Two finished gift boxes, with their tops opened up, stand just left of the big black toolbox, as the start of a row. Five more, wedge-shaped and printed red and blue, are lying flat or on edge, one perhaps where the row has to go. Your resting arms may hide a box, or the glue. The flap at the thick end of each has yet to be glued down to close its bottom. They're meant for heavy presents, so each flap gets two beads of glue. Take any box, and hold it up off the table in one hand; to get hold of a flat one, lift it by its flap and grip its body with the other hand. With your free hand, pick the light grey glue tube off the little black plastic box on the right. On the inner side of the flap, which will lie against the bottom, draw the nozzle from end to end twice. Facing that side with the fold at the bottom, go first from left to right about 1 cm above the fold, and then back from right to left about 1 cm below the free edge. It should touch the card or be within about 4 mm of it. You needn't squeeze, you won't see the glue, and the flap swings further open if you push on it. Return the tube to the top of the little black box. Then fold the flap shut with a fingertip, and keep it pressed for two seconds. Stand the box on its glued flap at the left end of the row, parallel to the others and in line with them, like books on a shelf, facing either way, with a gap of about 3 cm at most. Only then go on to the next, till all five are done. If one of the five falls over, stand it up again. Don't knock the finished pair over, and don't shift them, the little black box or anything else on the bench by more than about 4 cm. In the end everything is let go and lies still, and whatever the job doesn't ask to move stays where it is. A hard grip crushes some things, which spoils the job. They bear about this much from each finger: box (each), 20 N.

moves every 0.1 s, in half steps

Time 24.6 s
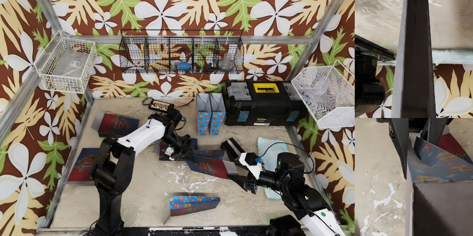C551 R549667327419538545548499588055 L522684345573558465537508592023

R524490486
R548480473
R545480470
R543476454496492499500
R544484441489486498500
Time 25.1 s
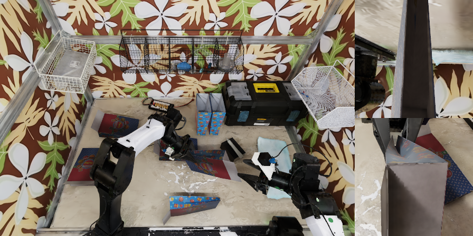C551 R560662326423538552554495584055 L522684345573558465537508592023

R536490451487490498500
R525512469479494496500 L490498510512510498500
R515534479472500491500 L477496520524518498500
R523546512471514487500 L468496526532524498500
R528556542470524481500 L461508529533526500500
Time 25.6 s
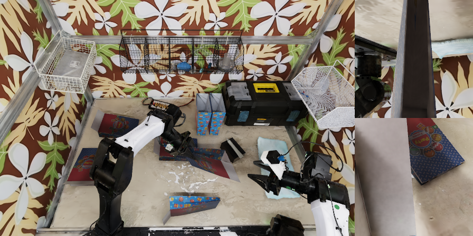C551 R567664326428547551557500582055 L521680347573559466545496589023

R525556548474526482500 L460522524525522504500
R523564561477530484500 L461528521523522506500
R525572571479534483500 L463526519523522506500
R522574579481536483500 L463520521525524506500
R522556565485530486500 L469520518519518505500
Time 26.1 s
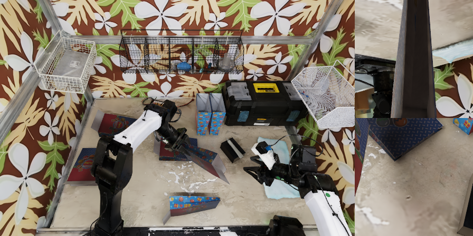C551 R569675337439560552567505574055 L516679351569564467555482581023

R522552567490532488500 L469522518519518505500
R523554571492534487500 L467524518519518507500
R518564576491534485500 L464522525523520506500
R517550562494530487500 L469520522519516505500
R521544559498530488500 L469520520517516505500
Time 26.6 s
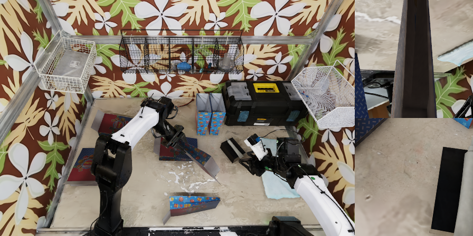C551 R571685348452568555578505562055 L512679354567568469562471573023

R522536555500530488500 L471522517515516505500
R520540553500528488500 L471522519515516505500
R518540545498526490500 L473522517515514505500
R517534538499522492500 L474522515513512506500
R516528532499520492500 L478522514509510506500
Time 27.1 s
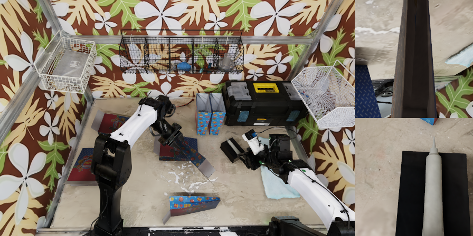C551 R573690357462571560585502552055 L509679355565570471568465565023

R512522520499514494500 L477520516511510506500
R508516511499510494500 L475518519513512506500
R507512505499506496500 L471520519515512505500
R504512501499506496500 L471520521515514505500
R504514501 L471522521515514505500
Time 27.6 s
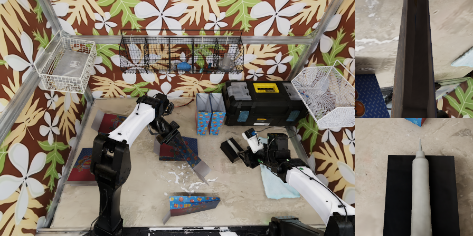C551 R574691359465571562587500549055 L507678358563572473571459557023

R504514499 L477520518511512504500
R504514497 L480522512507508505500
R504510497 L485524509503506506500
R502506500 L487524508501504506500
L487524508499502506500
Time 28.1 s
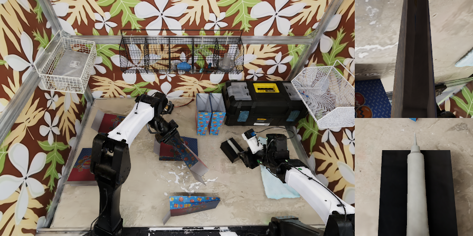C551 R574693359468572562588499547055 L505678358563573474573456553023

L487524508499502506500
L489520508
L491510506
L496502503
hold
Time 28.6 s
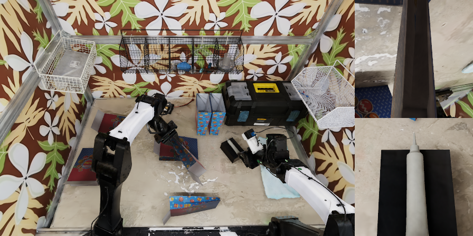C551 R574693359468572562588499547055 L504681360560575473575459552023

hold
hold
R488512523500496502481
R478522545500496502481
R470526560500494502490
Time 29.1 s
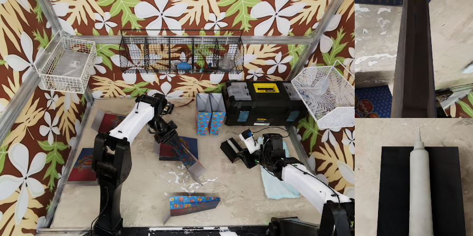C551 R572698361467574558587501548037 L504681360560575473575459552023

R477504555507496503500
R484486558513498504500
R487486553515500503500
R486496547511500502500
R489498539509500503500
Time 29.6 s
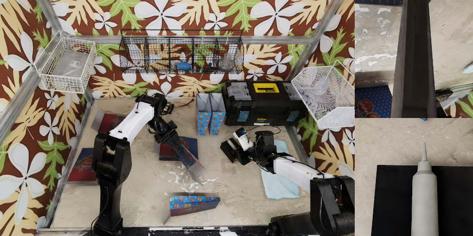C551 R569704367465574557587502550037 L504681360560575473575459552023

R493494532510500500500
R495492529510500500500
R496494525510500500500
R498500521506502501500
R499504516
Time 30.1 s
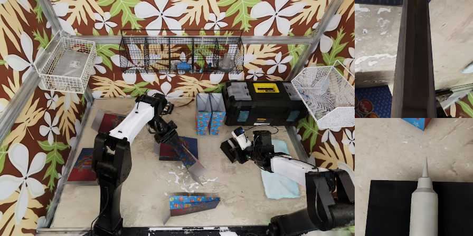C551 R568705370465572559586501550037 L504681360560575473575459552023

R500506512
R499506508
R501506504
R502506500
R502506500
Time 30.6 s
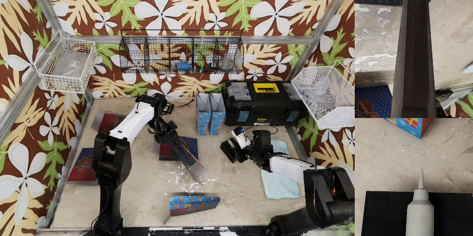C551 R568705371464571561587500550037 L504681360560575473575459552023

R502506498
R502506498
R502506498
R502506498
R502506498
R501506496
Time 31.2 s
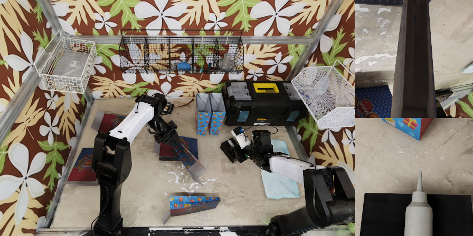C551 R568705372465571561587500550037 L504681360560575473575459552023

R501506496
R501506496
R501506496
R501506496
R501506496
R501506496
R501506496
R501506496
R501506496
R501506496
R501504496
R501504496498500500474
R501504496498500498474
R501504496498498498487
R501504496498500498494
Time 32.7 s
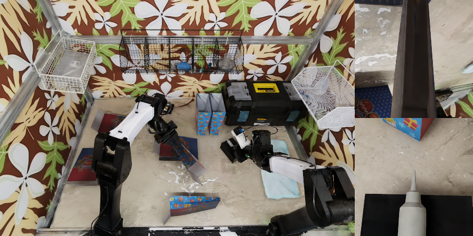C551 R568705372464570561587500550017 L504681360560575473575459552023

R501504496498500498494
R501504496498500498494
R501488496498500498504
R501472496
R499448492502494498500
R496426489508488499500
R487410472520476496500
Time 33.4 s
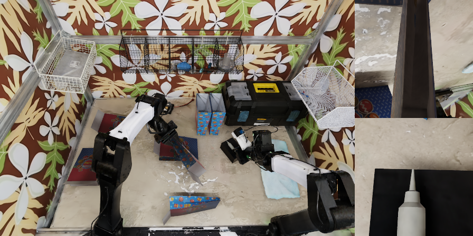C551 R569704367466576555586502551017 L504681360560575473575459552023

R478396465532464498500
R466396455540456499500
R463416442538452499500
R465440449533458500500
R462446448533460500500
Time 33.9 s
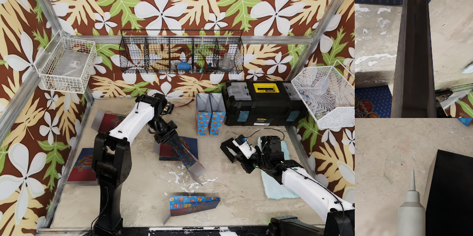C551 R567696354457572555574493567017 L504681360560575473575459552023

R458446445535458502500
R458444445535460504500
R453442443535460504500
R451446440535460504500
R453450439533462504500
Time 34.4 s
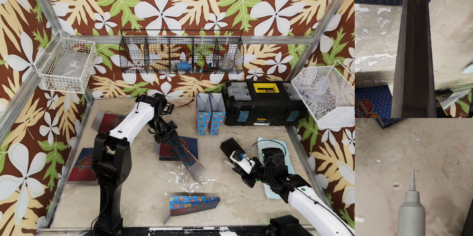C551 R561693339448568551558484580017 L504681360560575473575459552023

R450450438533462504500
R448448438533462502500
R452450446531464503500
R458448461531470503500
R463448476529476503500
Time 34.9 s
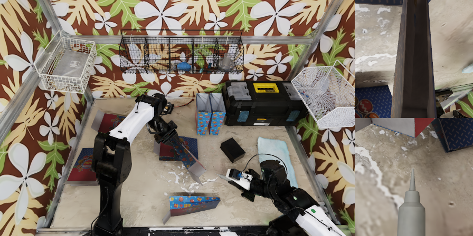C551 R553690325438564545538474589017 L504681360560575473575459552023

R464448482527480503500
R468446490527484505500
R471440499528488509500
R475440509526492512500
R470432512525490514500
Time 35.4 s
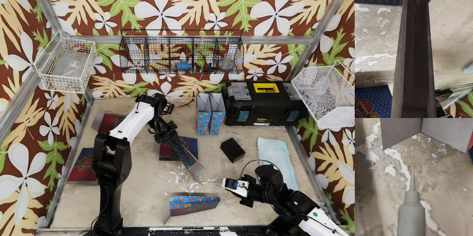C551 R549690319436566540527471592017 L504681360560575473575459552023

R461422511523486514500
R464422513523488516500
R469424520524492518500
R477430520524496518500
R478432522524496518500
R478432522524496518500
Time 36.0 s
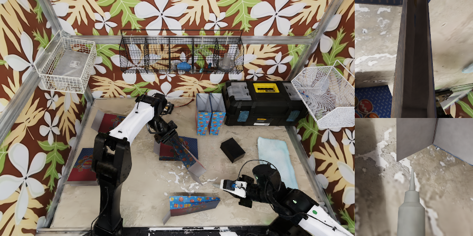C551 R547689318435567537523471593017 L504681360560575473575459552023

R478432522524496518500
R479436520523496516500
R482450515519498515500
R488468510512498510500
R493484505505498507500
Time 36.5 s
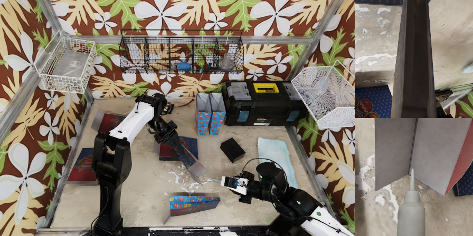C551 R545681320431559542524464590017 L504681360560575473575459552023

R496494503
R498496500
R498500498
hold
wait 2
R495522507488500490500
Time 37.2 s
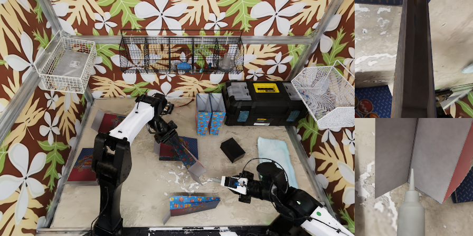C551 R544681320429557541523463590017 L504681360560575473575459552023

R489538516479500483500
R481552518472498479500
R476554512469494477500
R478544512474494482500
R480538512479496483500
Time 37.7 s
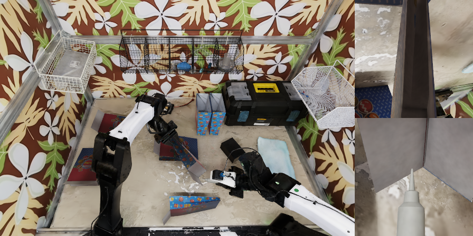C551 R540691324439574527518479596017 L504681360560575473575459552023

R483524505486494488500
R481516497490494492500
R485508495493494495500
R488508492495494495500
R491498494500496498500
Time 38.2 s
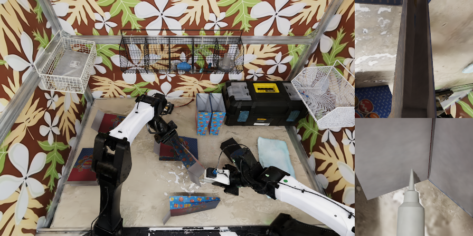C551 R537693325441577522514484598017 L504681359560575473575459552023

R492488491502496502500
R489476494505494505500
R485466495509494506500
R481460493510492508500
R480460491510492508500
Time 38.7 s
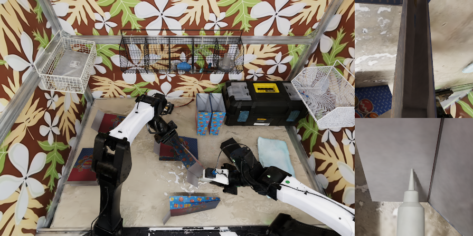C551 R534688325437574523511479597017 L504681359560575473575459552023

R482460493509492506500
R480460491507492507500
R480460491507492507500
R482462491507492507500
R482464491507494507500
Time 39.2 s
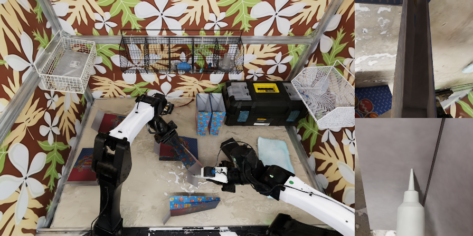C551 R529680324432569525508474596017 L504681359560575473575459552023

R482462491507492507500
R480464491505492505500
R479468494505494505500
R482476493502494502500
R486488492500496500500
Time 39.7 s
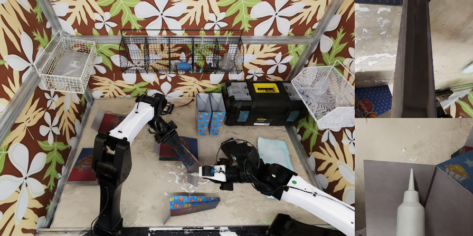C551 R525672324427564525505469595017 L504681359560575473575459552023

R506494491502500502500
R520498486502502502500
R526500487502504502500
R527510481502502502500
R523524480
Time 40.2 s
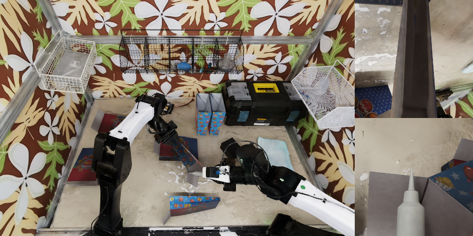C551 R527668322424559527507465593017 L504681359560575473575459552023

R520528478497500496500
R518524478498500498500
R518522478500498498500
R518522478
R513520481
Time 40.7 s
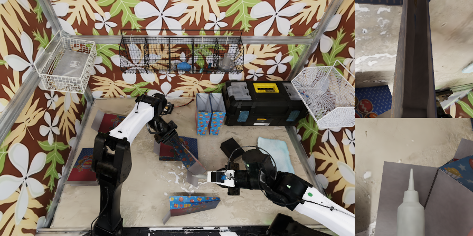C551 R529667320422556529508463592017 L504681359560575473575459552023

R510524486495500495500
R510530488495500493500
R510532490495500493500
R508530490495500493500
R508528490495500493500
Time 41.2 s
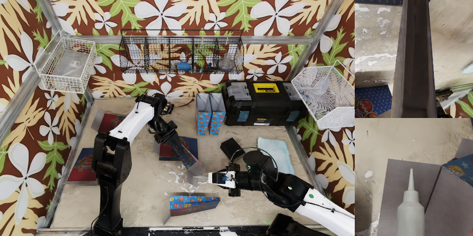C551 R530668319422556529507463593017 L504681359560575473575459552023

R507522493495500495500
R505516495
R504508497
hold
hold
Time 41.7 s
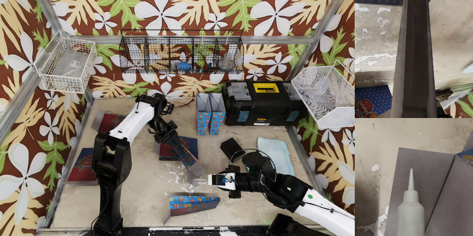C551 R530671318423558527506465593017 L504681359560575473575459552023

hold
R483504509495498495500
R464510517490496490500
R459506520490494490500
R461498519493496493500
R476490514
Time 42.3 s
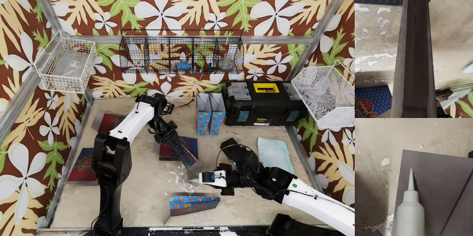C551 R526676319428566520501471596017 L504681359560575473575459552023

R480478512503498504500
R493494516500502500500
R503510518497506496500
R511520516495506495500
R515530514493508493500
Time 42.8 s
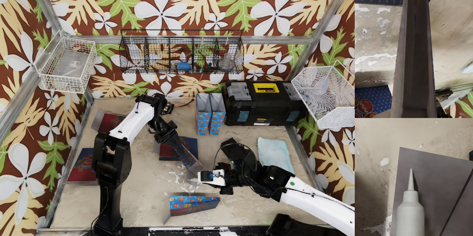C551 R525677320429567520501472596017 L504681360560575473575459552023

R518544511490508490500
R519550507490506490500
R519548507490508490500
R520546509490508490500
R518542509490508490500
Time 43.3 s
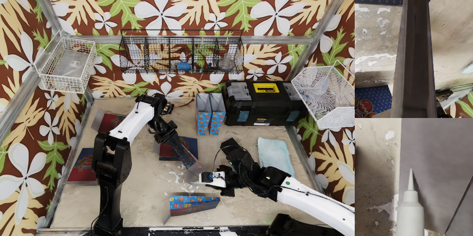C551 R529685321434573518503478598017 L504681360560575473575459552023

R521544513490508490500
R520544511488508490500
R522546510488508490500
R519544507488508490500
R519544507488508490500
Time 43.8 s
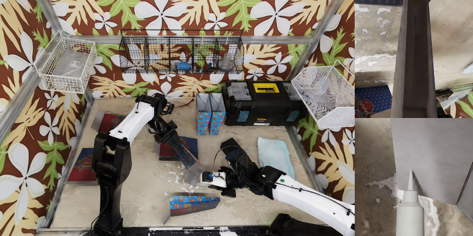C551 R533693322440578516507485599017 L504681360560575473575459552023

R515536505490506490500
R514530508490506492500
R513504494502502502500
R517484481512500510500
R519462472522498518500
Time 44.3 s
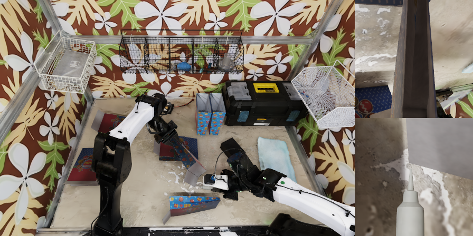C551 R537696320441579517509485599017 L504681360560575473575459552023

R518444474529498525500
R509460484520500519500
R504484491510500508500
hold
R500508502
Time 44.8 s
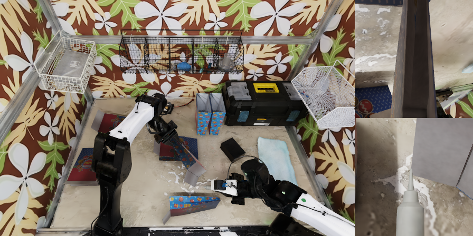C551 R538688317432569526510474596017 L504681360560575473575459552023

R501506504
R501506504
R501504504
hold
R501500504
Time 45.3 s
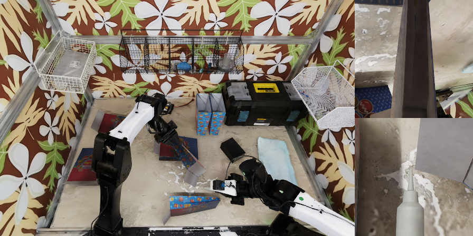C551 R538690317433571524510476597017 L504681360560575473575459552023

R499498504
R498498502
R498496502
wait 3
R526498487500506500507
R552496474502512500500
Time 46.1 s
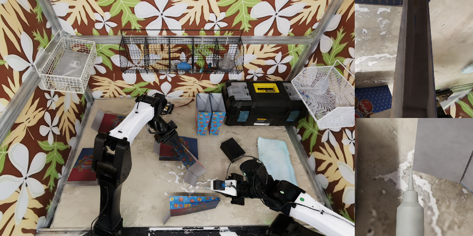C551 R539689316433569527511474596017 L504681360560575473575458552023

R550500473500510498500
R563508489497516496500
R574520507493520493500
R581524510492520491500
R576518507493514495500 L507498505500494502500
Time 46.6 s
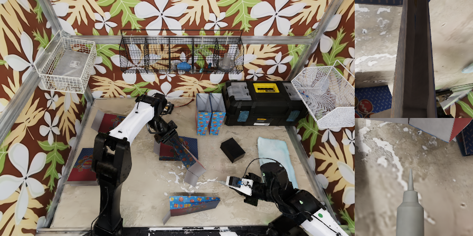C551 R554688320439567542530470591017 L504681360561575473575459552023

R568510504493508497500 L516496509499490504500
R548510497494502499500 L514496512501490504500
R543502500494498501500 L517496515503488506500
R542496507494496503500 L519496517503486506500
R548492516497500505500 L518496519503486508500
